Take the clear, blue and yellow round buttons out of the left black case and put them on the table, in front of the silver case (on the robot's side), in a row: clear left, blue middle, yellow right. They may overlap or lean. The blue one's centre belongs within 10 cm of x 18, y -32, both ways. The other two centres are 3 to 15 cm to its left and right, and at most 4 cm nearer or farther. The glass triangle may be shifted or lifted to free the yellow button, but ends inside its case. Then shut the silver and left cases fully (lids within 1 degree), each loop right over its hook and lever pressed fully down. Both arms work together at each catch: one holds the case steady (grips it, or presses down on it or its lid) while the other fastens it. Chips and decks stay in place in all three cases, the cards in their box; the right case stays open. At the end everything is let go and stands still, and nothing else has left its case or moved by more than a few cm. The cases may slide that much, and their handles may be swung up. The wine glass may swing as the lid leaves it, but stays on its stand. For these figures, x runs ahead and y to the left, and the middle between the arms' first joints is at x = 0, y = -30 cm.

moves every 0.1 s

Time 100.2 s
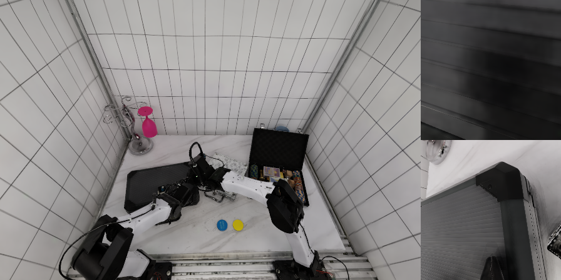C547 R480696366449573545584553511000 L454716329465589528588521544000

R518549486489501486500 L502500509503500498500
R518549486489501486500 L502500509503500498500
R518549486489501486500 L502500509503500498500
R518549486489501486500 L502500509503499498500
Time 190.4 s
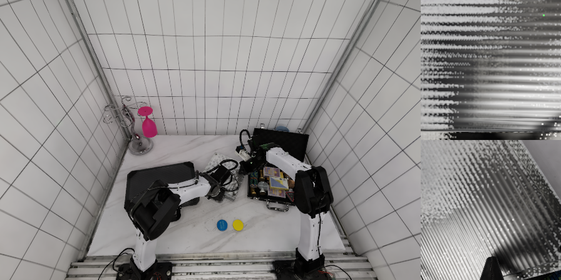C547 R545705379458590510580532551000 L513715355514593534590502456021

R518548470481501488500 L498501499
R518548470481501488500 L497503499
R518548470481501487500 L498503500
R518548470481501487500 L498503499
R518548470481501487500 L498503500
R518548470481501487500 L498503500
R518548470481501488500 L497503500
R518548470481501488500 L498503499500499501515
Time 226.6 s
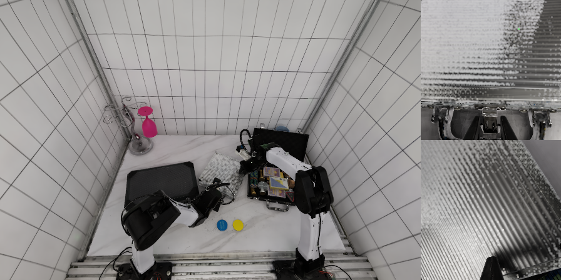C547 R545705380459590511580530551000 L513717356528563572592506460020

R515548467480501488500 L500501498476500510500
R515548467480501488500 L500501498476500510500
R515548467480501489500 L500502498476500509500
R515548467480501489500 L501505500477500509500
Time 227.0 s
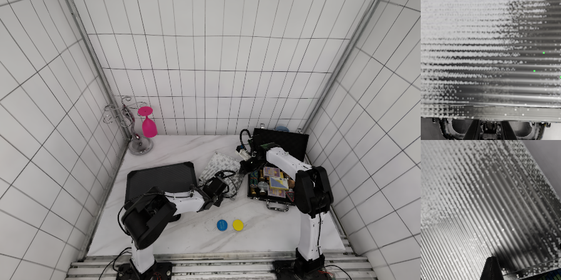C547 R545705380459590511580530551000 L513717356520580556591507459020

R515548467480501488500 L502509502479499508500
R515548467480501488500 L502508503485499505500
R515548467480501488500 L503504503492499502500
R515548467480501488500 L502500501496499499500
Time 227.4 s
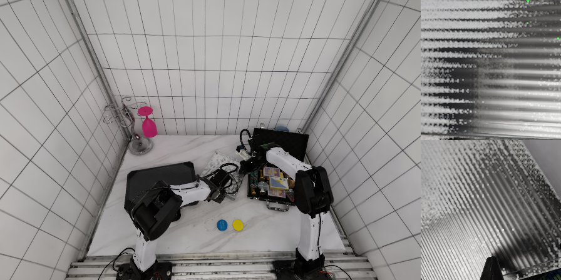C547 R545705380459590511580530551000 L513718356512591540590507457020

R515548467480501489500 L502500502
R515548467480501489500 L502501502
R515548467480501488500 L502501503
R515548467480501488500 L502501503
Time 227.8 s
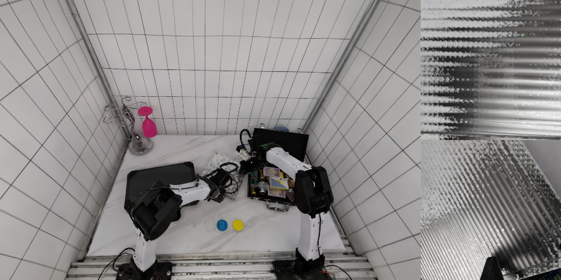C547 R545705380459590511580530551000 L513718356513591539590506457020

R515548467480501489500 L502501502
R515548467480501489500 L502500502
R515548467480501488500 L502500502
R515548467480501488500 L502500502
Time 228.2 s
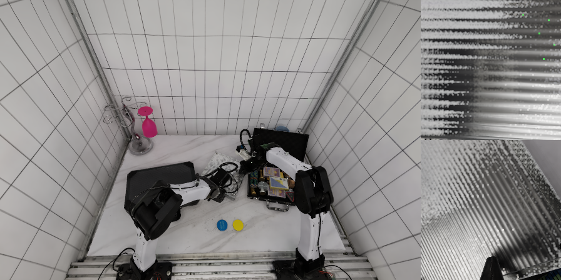C547 R545705380459590511580530551000 L513719357513591539590505458020

R515548467480501488500 L502500501
R515548467480501489500
R515548467480501489500
R515548467480501488500
R515548467480501488500
R515548467480501488500
R515548467480501489500 L501499501501500500508
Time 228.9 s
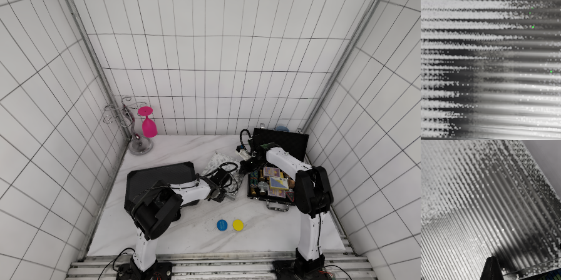C547 R545705380459590511580530551000 L513719357513591539591505458021

R515548467480501489500 L501499501501500500508
R515548467480501488500 L500499501501500500505
R515548467480501488500
R515548467480501488500 L498500500
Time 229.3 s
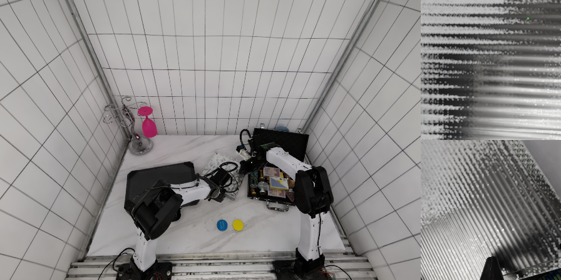C547 R545705380459590511580530551000 L514719357515591539591503458027

R515548467480501489500 L498500500
R515548467480501489500 L497501500499499499500
R515548467480501488500 L497501501498497496500
R515548467480501488500 L498502500497495493500
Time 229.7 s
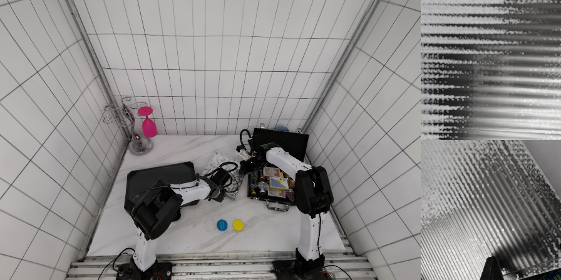C547 R545705380459590511580530551000 L514719357516591538591502459027

R515548467480501489500 L497503500495494490500
R515548467480501489500 L498501500496495492500
R515548467480501488500 L499499500498497494500
R515548467480501488500 L498497500500498497500
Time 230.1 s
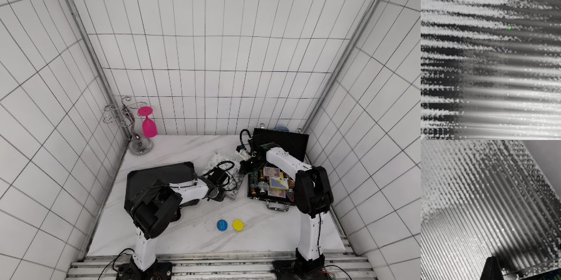C547 R545705380459590511580530551000 L514720357520591536593495463027

R515548467480501489500 L498497501
R515548467480501489500 L498496501
R515548467480501488500 L498496501
R515548467480501488500 L498496501
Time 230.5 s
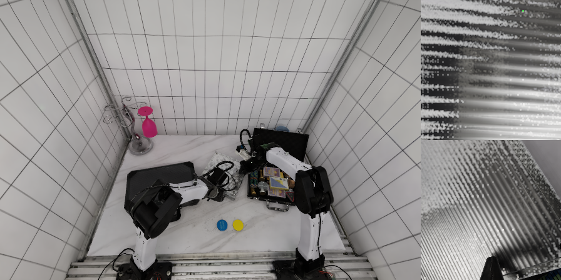C547 R545705380459590511580530551000 L514721357520591536593494463027

R515548467480501488500 L498496501
R515548467480501488500 L499495501
R515548467480501489500 L500495501
R515548467480501489500 L500495501
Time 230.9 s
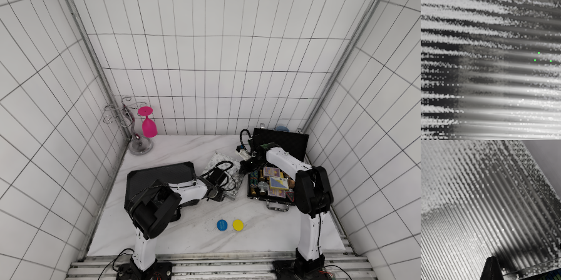C547 R545705380459590511580530551000 L513720357521591536593493464027

R515548467480501488500 L500497501
R515548467480501488500 L500498501
R515548467480501488500
R515548467480501489500
R515548467480501489500 L502499500
R515548467480501488500 L505499499
R515548467480501488500 L507499498
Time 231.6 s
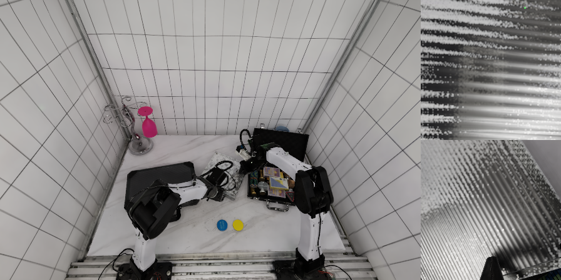C547 R545705380459590511580530551000 L513720357521591536593493464027

R515548467480501489500 L509499498
R515548467480501488500 L508498500
R515548467480501488500 L509498502
R515548467480501488500 L508497504
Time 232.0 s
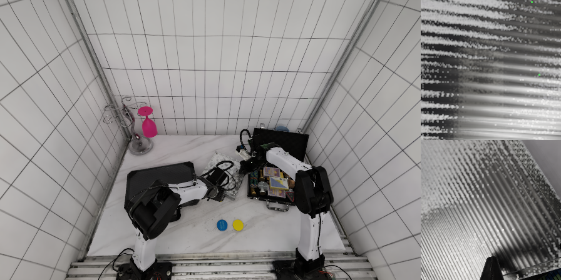C547 R545705380459590511580530551000 L514719357521591536593493465027

R515548467480501489500 L508498505
R515548467480501489500 L508499505
R515548467480501488500 L508500504
R515548467480501488500 L508501505
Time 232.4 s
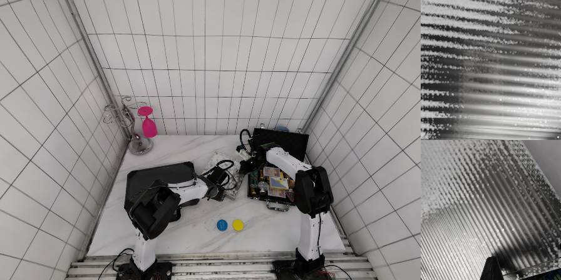C547 R545705380459590511580530551000 L514718357520591535593493465027

R515548467480501489500 L508501504
R515548467480501489500 L508502505
R515548467480501488500 L508502505
R515548467480501488500 L507501505
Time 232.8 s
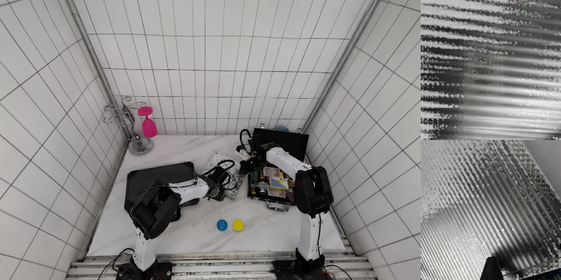C547 R545705380459590511580530551000 L514718357519592535593494465027

R515548467480501489500 L507501505
R515548467480501488500 L507501505
R515548467480501488500 L507501505
R515548467480501489500 L504501504
R515548467480501489500 L501501502
R515548467480501488500 L501501502
R515548467480501488500 L498501501
R515548467480501489500 L495501500
R515548467480501488500 L495501499
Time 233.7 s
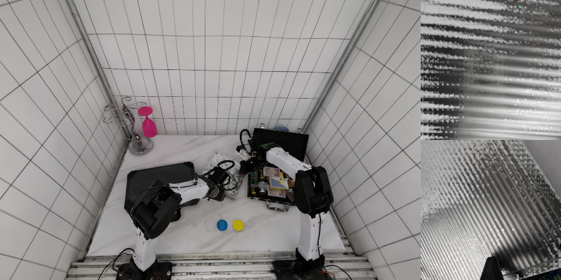C547 R545705380459590511580530551000 L514719357519592536593495465027

R515548467480501488500 L496499498
R515548467480501488500 L496497498
R515548467480501489500 L496497498
R515548467480501489500 L496496498
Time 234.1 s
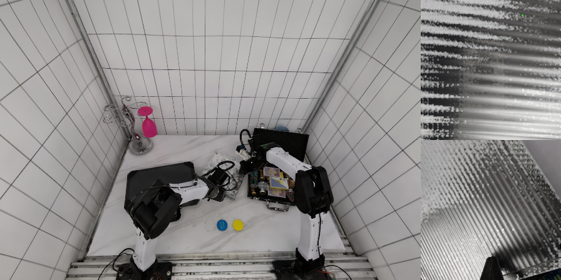C547 R545705380459590511580530551000 L514720357519591536593494465027

R515548467480501488500 L497498498
R515548467480501488500 L497499499
R515548467480501489500 L497501499
R515548467480501489500 L497502499
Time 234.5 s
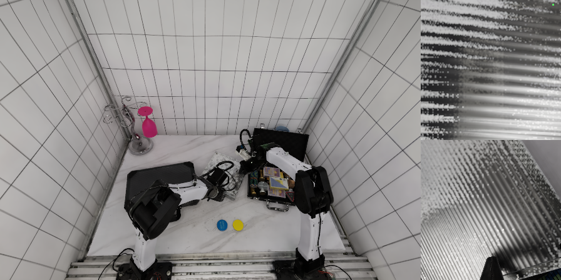C547 R545705380459590511580530551000 L514720357521591537593493464027

R515548467480501488500 L497502499
R515548467480501488500 L497502499
R515548467480501489500 L497502499
R515548467480501489500 L497501499
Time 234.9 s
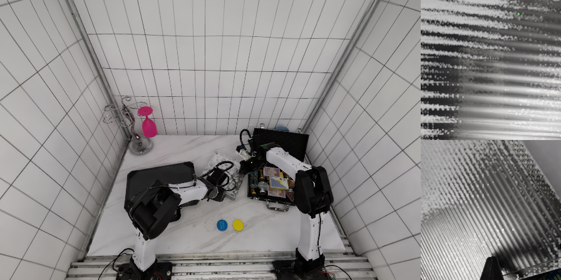C547 R545705380459590511580530551000 L514720357521591537593493464027

R515548467480501488500 L497501499
R515548467480501488500 L497501499
R515548467480501488500 L497501499
R515548467480501489500 L497500499
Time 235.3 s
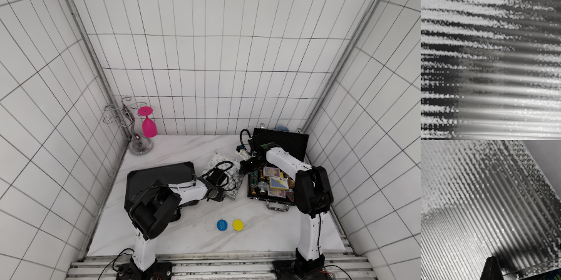C547 R545705380459590511580530551000 L514720357522591537593492464027

R515548467480501489500 L497500499
R515548467480501488500 L497500499
R515548467480501488500 L497500499
R515548467480501488500 L497500499
R515548467480501488500 L497500499
R515548467480501488500 L498500499
R515548467480501489500 L498501499
R515548467480501488500 L498501499
R515548467480501488500 L498501499
R515548467480501489500
R515548467480501489500
R515548467480501488500 L501501498
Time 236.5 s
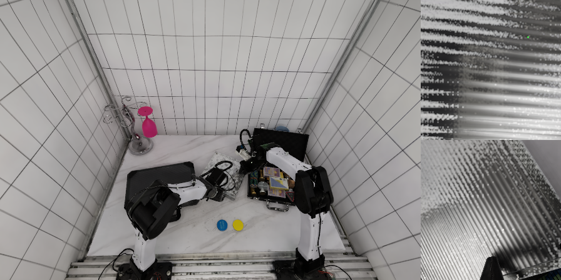C547 R545705380459590511580530551000 L513720357521591537593493464027

R515548467480501488500 L501501498
R515548467480501488500 L501501498
R515548467480501489500 L501501498
R515548467480501488500 L501501498
R515548467480501488500 L501501498
R515548467480501489500 L504501498
R515548467480501489500 L506500497
R515548467480501488500 L507500497
R515548467480501488500 L508500496
R515548467480501488500 L509500497
R515548467480501488500 L510500498
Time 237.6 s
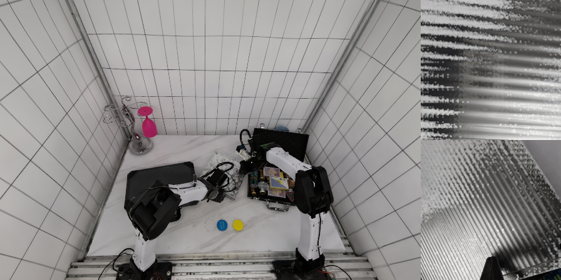C547 R545705380459590511580530551000 L513720356520591537593494464027

R515548467480501488500 L509500499
R515548467480501489500 L509500499
R515548467480501489500 L509500500
R515548467480501488500 L509500500
R515548467480501488500 L509499500
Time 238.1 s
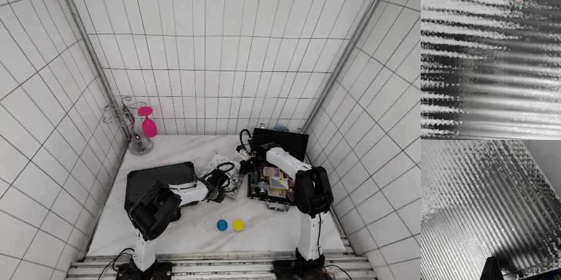C547 R545705380459590511580530551000 L513720356519591537593495464027

R515548467480501489500 L509500500
R515548467480501488500 L509500500
R515548467480501488500 L509500500
R515548467480501489500 L508501500
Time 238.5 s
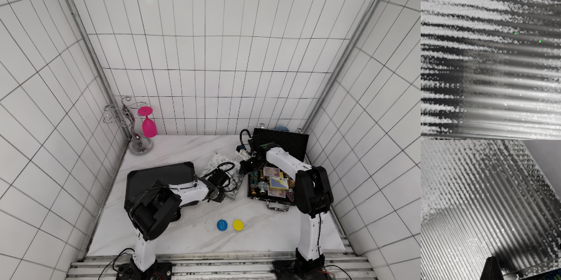C547 R545705380459590511580530551000 L513720356518591537594496466027

R515548467480501488500 L508502500
R515548467480501488500 L508501499
R515548467480501488500 L507501499
R515548467480501489500 L507500499
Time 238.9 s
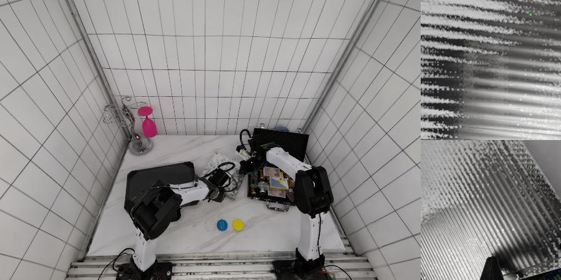C547 R545705380459590511580530551000 L513720356517591537594496466027

R515548467480501488500 L507500499
R515548467480501488500 L507499500
R515548467480501489500 L507499501
R515548467480501488500 L508498502
R515548467480501488500 L508497503
R515548467480501489500 L509496504
R515548467480501489500 L509495504500501497500
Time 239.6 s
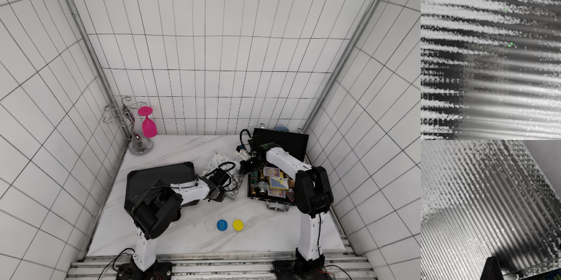C547 R545705380459590511580530551000 L514720356516592536594497466027

R515548467480501488500 L509493505500501497500
R515548467480501488500 L509492505501501496500
R515548467480501488500 L510491505501501496500
R515548467480501488500 L510489505502501495500
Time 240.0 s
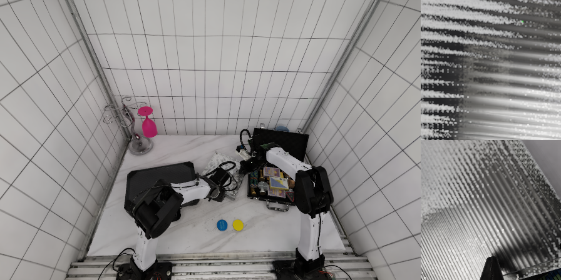C547 R545705380459590511580530551000 L514720356516592535594497466027

R515548467480501489500 L510488506502501495500
R515548467480501489500 L510487506502502495500
R515548467480501488500 L511485507502502495500
R515548467480501488500 L511484507502502495500
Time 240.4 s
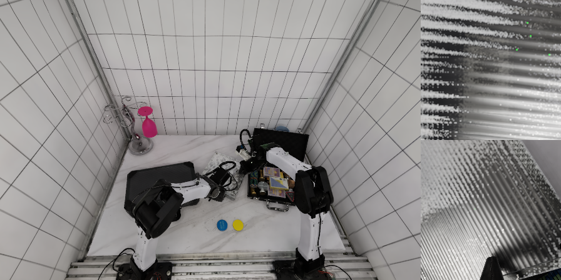C547 R545705380459590511580530551000 L514720356515593535594498466027

R515548467480501488500 L511485507502502495500
R515548467480501489500 L511486507503502495500
R515548467480501489500 L511486507503501494500
R515548467480501488500 L511487507503501494500
R515548467480501488500 L511487507503501494500
R515548467480501488500 L511487507503501494500
R515548467480501489500 L511487507503501494500
R515548467480501489500 L511487507503501494500
R515548467480501488500 L511486507503501494500
R515548467480501488500 L511485507503501494500
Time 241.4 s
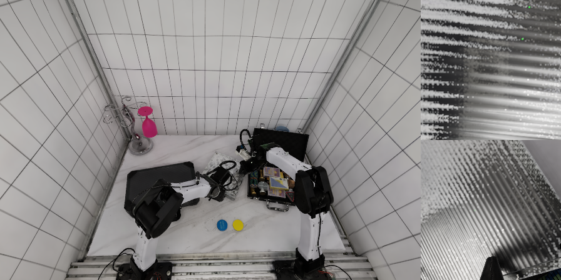C547 R545705380459590511580530551000 L514719356515593534594498466028

R515548467480501489500 L511484507503501494500
R515548467480501489500 L511483507503501494500
R515548467480501488500 L511482507503501494500
R515548467480501489500 L509483506503501495500
